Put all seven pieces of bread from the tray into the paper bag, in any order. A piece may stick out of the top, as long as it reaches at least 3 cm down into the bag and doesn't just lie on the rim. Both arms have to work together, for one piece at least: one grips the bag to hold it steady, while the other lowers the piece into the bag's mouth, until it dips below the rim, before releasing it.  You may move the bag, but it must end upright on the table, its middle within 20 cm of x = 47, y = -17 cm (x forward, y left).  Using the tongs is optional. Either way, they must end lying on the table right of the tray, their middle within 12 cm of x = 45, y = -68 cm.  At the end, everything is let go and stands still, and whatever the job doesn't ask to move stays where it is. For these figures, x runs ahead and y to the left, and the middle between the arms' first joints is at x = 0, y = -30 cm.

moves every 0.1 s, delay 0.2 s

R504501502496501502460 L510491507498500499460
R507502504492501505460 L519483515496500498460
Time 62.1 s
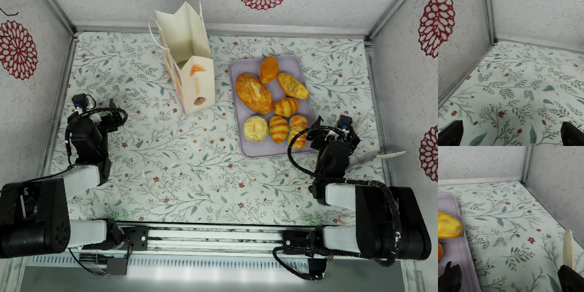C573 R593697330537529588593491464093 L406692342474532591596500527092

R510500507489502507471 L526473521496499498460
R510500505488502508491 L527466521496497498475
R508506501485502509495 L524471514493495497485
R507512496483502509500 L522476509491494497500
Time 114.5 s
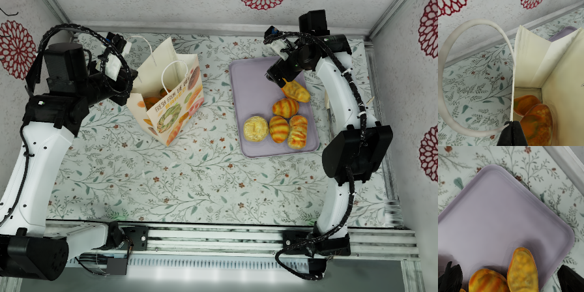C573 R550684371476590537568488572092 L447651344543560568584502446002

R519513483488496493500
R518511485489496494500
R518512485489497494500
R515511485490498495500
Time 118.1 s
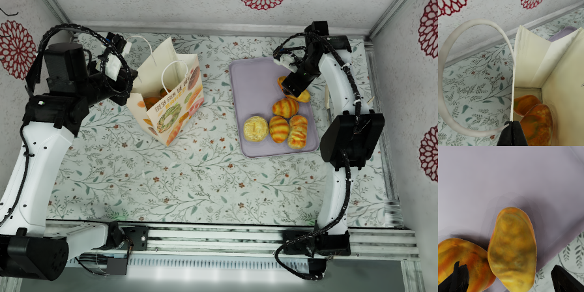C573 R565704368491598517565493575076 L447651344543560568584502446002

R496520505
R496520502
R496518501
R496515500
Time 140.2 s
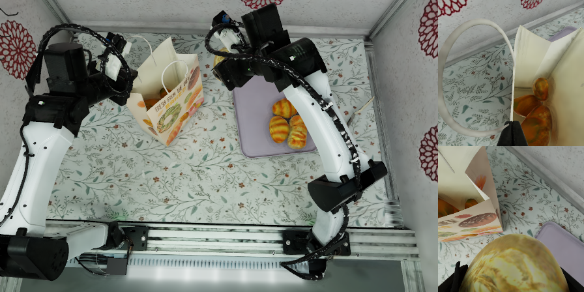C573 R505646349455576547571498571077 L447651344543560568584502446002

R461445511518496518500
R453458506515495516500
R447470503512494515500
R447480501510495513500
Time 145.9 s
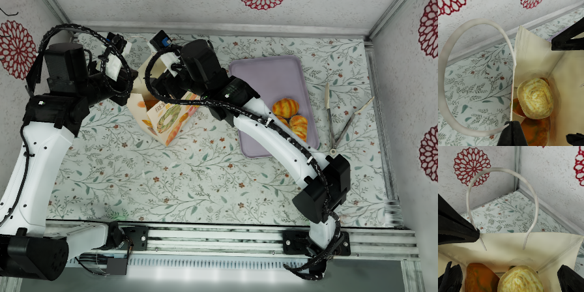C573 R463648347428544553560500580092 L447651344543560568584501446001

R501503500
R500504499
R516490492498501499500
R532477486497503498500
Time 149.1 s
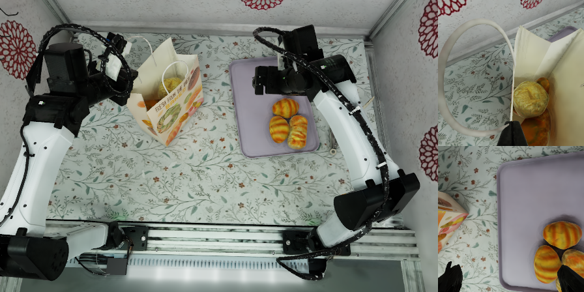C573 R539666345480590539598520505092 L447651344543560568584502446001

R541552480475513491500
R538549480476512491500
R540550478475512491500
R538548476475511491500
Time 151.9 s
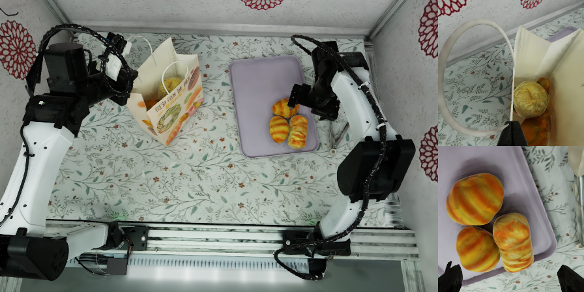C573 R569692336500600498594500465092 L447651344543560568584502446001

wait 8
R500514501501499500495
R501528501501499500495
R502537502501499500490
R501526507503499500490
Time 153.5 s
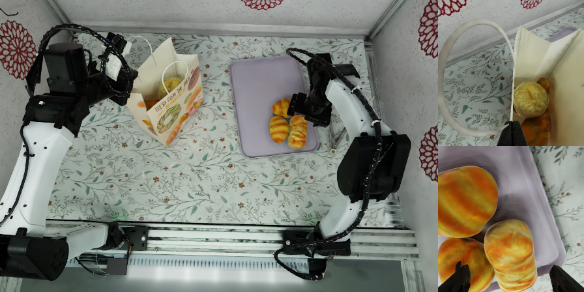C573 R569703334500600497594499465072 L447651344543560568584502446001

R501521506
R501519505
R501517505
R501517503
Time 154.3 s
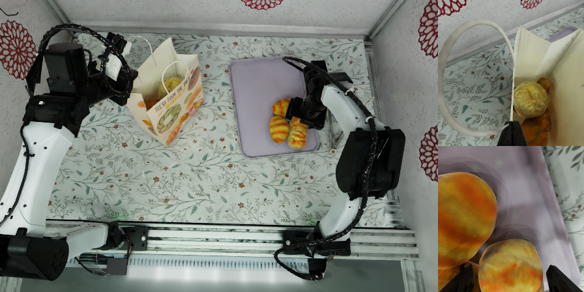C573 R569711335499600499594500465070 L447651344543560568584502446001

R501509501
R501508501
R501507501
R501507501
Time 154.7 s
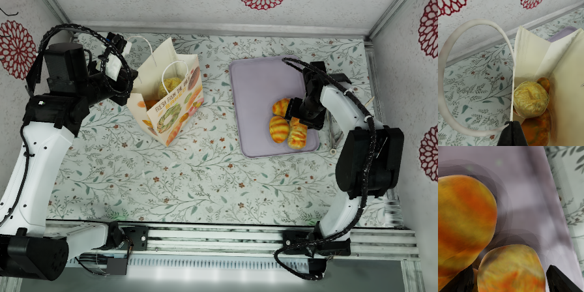C573 R569712335499600499594500465070 L447651344543560568584502446001

R501506501
R501504501
R501502501
hold
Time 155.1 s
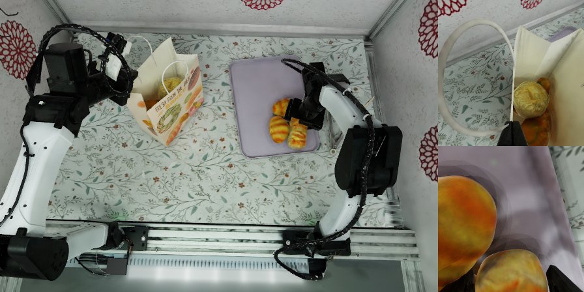C573 R569714336500600498594500466070 L447651344543560568584502446001

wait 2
R501500500500500500495
R501500500500500500495
R500500500500500500490
R500499500500500500490
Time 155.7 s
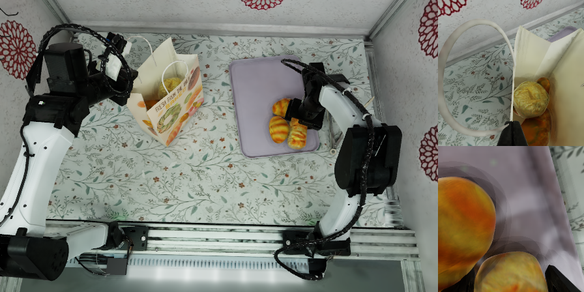C573 R570714336500600498594500466065 L447651344543560568584502446001

R500499500500500500490
R500499500500500500490
R500500500500500500490
R499500500500500500490
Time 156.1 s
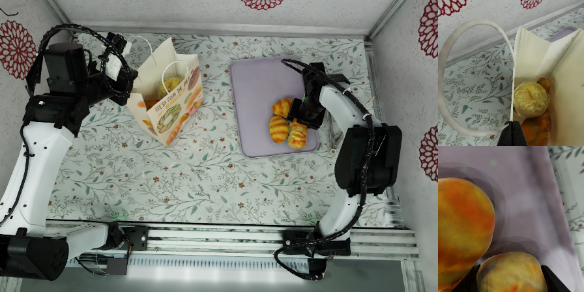C573 R570714336500600498594500466052 L447651344543560568584502446001

R499500500500500500495
R500499500500500500495
R500500500500500500495
R499499500500500500505
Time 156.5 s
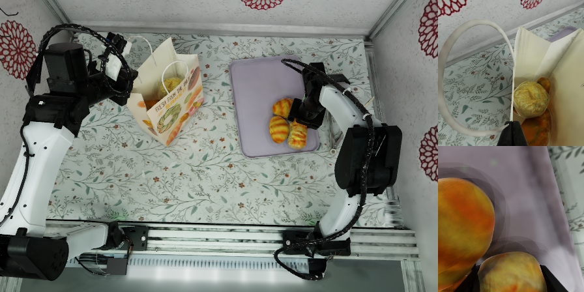C573 R570714336500600498594500466051 L447651344543560568584502446001

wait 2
R498477501
R496454502502499500500
R482439507508495502500
R469433509513491504500
R455433508517486506500
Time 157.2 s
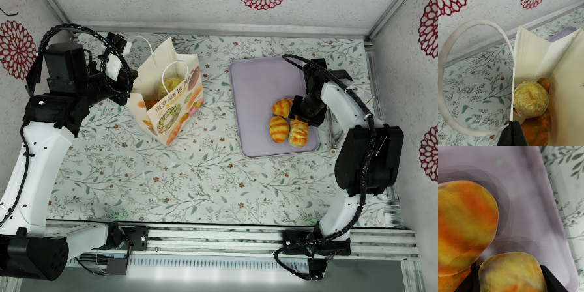C573 R569709337500600499594500466051 L447651344543560568584502446001

R448434510520484508500
R448437511521484510500
R449438512522485510500
R449436514523485511500
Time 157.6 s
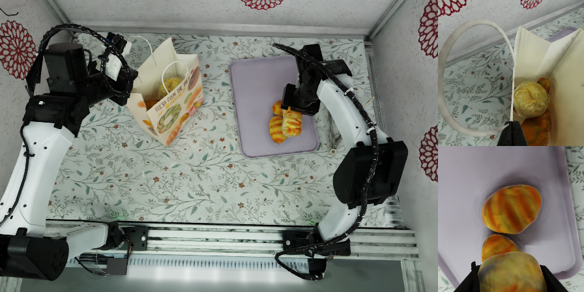C573 R557692341496599513598507479051 L447651344543560568584502446001

R447433516525484511500
R446430516527484512500
R446429515528484512500
R445428513528483513500
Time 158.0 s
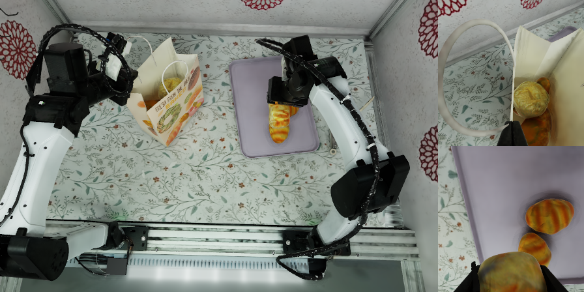C573 R541677344486594530599516499051 L447651344543560568584502446001

R460441512522488511500
R460439512523488511500
R457436510524487512500
R448427509527484513500
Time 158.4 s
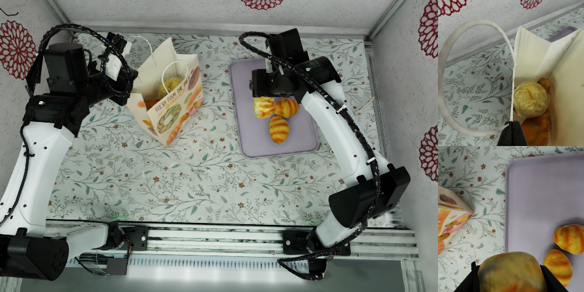C573 R528666346475587542597520515051 L447651344543560568584502446001

R457435506524487512500
R458430505525487513500
R457428503526487514500
R465435504523490512500
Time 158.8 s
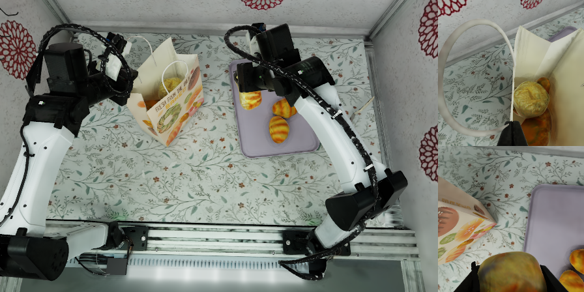C573 R517657347466580550593522529051 L447651344543560568584502446001

R460427501526488514500
R457421499527487514500
R466428499524489513500
R462422498526488514500
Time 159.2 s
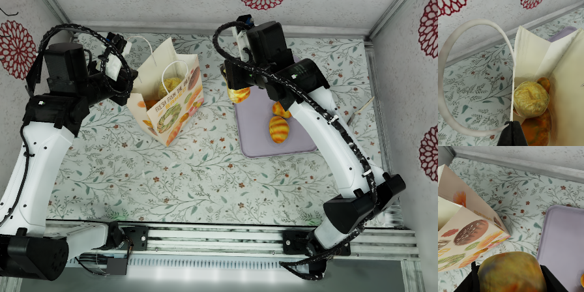C573 R506648348456570556588522542051 L447651344543560568584502446001

R459424497527487515500
R467434497523490513500
R459434497525488514500
R454435499526487514500
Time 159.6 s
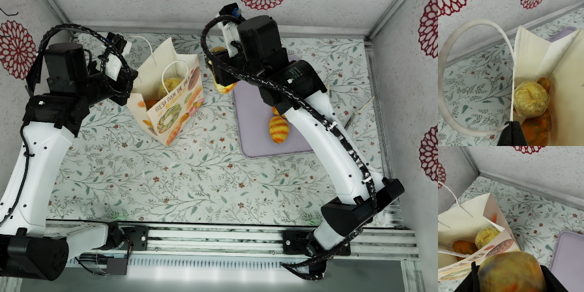C573 R498637347447559561583520552051 L447651344543560568584502446001

R447441501527485514500
R443450502527484513500
R453459502523487511500
R455465503522488511500
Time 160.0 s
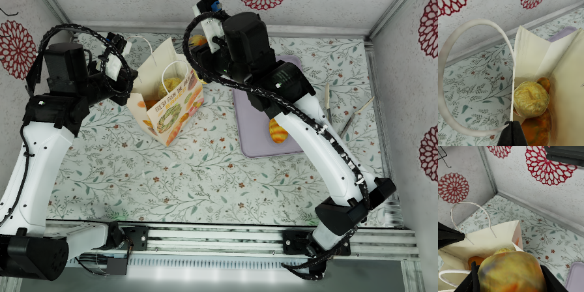C573 R485627347437545563575514565051 L447651344543560568584502446001

R455466503523488512500
R457471501522488513500
R461478500521489512500
R473487498517492511500
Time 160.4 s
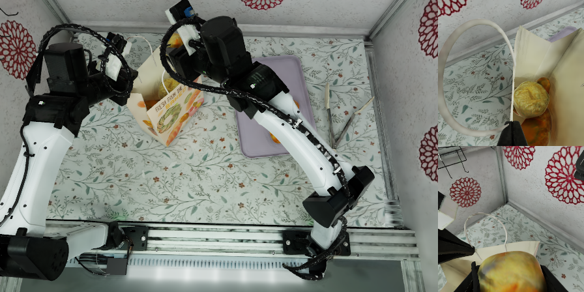C573 R472629349430537561567507574051 L447651344543560568584502446001

R484494498513494510500
R490498498511496510500
R493493497511496510500
R494483496512497511500
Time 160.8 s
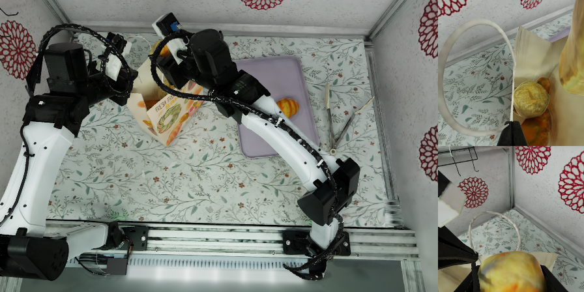C573 R465640350426534558562503578051 L447651344543560568584502446001

R495468496513497512500
R495463495513497513500
R496463494512497512500
R497467493510497511500
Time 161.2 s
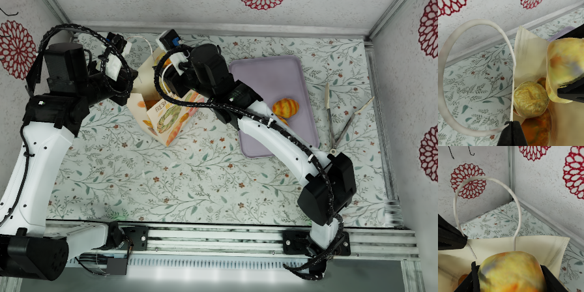C573 R465648351426533558562502578051 L447651344543560568584502446001

R497471492509497510500
R498475492507497509500
R498478493507498508500
R498482493506498507500
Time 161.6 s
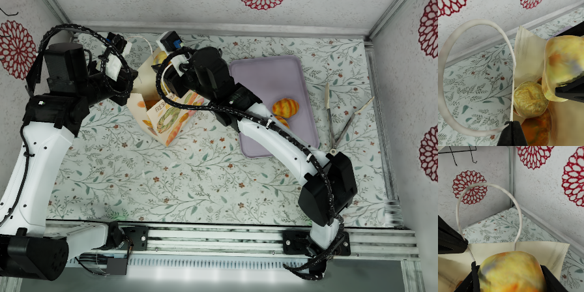C573 R465647351424527559561501579051 L447651344543560568584502445001

R498486493505498506500
R498487493504498505500
R498487493503498504500
R498488493503498504500
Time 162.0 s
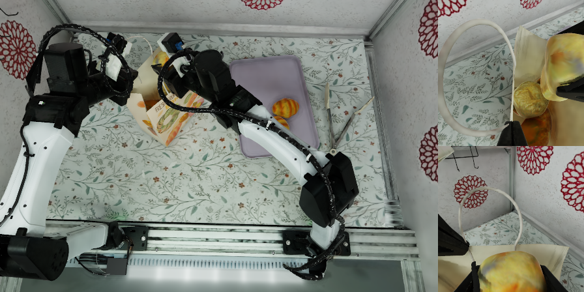C573 R465647351423524559561500579051 L447651344543560568584502445001

R498487493503498504500
R498487493502498504500
R498488493502498504500
R498488493502498503500
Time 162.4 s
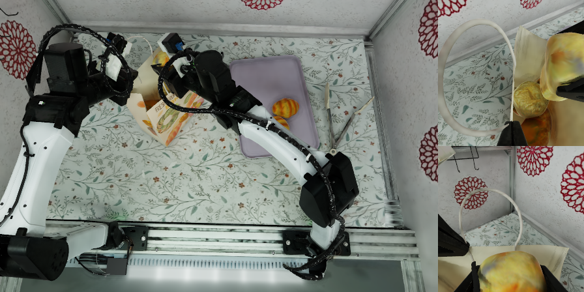C573 R464646351423523559561500579051 L447651344543560568584502445001

R498489494502498503500
R499489495502498502500
R499489497502499502500
R500489498
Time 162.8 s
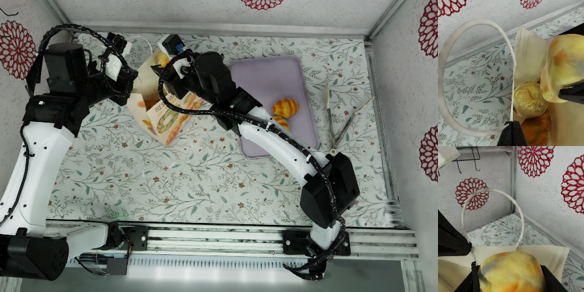C573 R464646350423522559561500579051 L447651344543560568584502446001

R501489499
R501490500
R501490501
R502491501
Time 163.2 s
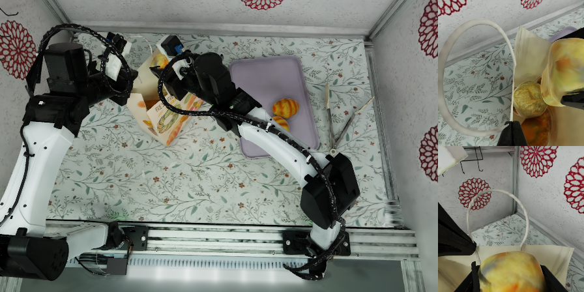C573 R464646349422522558560501580051 L447651344543560568584501446001

R501493501
R501493501
R501495502
R501496502
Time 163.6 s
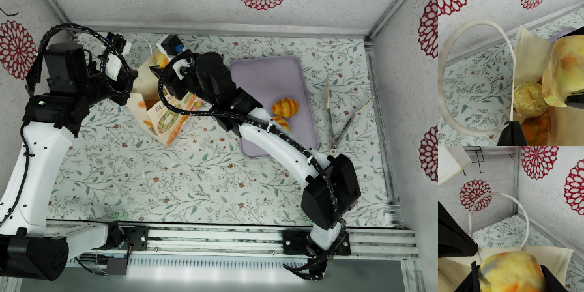C573 R464645349421521558559500580051 L447651344543560568584501446001

R500497502
R500497502
R500498501
R500498501
hold
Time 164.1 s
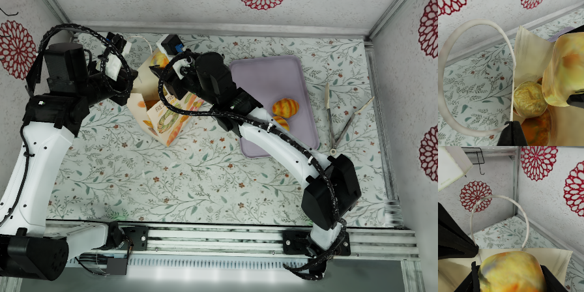C573 R464644349421521558559500580051 L447651344543560568584501446001

hold
hold
R500499501500500500535
R500499501500500500535
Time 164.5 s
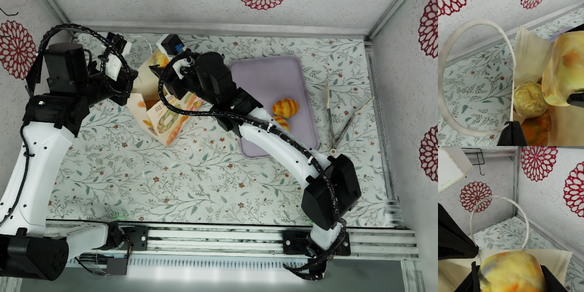C573 R464644349421520558559500580051 L447651344543560568584502446001

R500499501500500500520
hold
R500502500
R500503500
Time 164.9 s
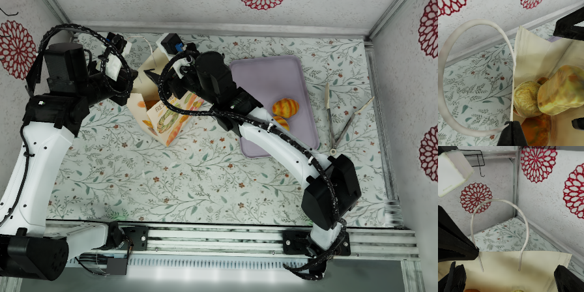C573 R464643349421520558559500580085 L447651344543560568584502446001

R500503500
R500503500
R512496494498501499500
R524490488497501498500
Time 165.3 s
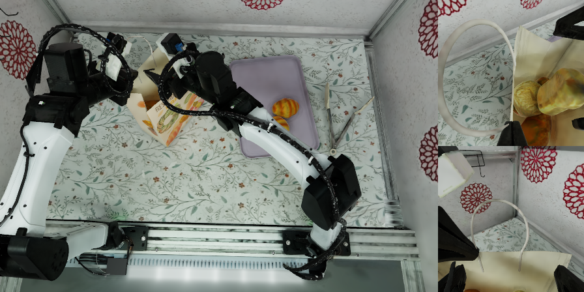C573 R464643349421520558559500580085 L447651344543560568584502446001

R533486483496501497500
R543495487491504494500
R546511492486506490500
R538529496483505488500
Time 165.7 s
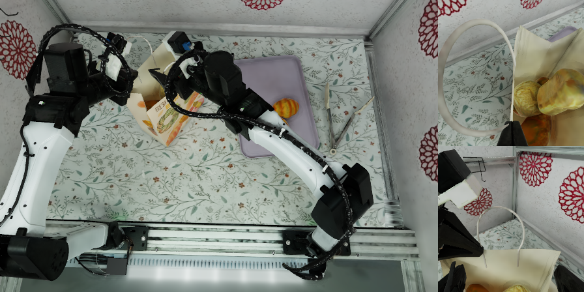C573 R470636345422518559560500580085 L447651344543560568584502446001

R537546498479506485500
R538555497476506483500
R532551496479505485500
R534548495479506485500
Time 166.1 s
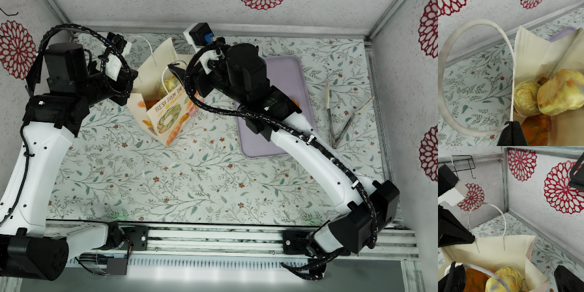C573 R482634344427528562565502576085 L447651344543560568584502446001

R536547493479506486500
R532542494481506487500
R535542494481507487500
R536543493480507487500
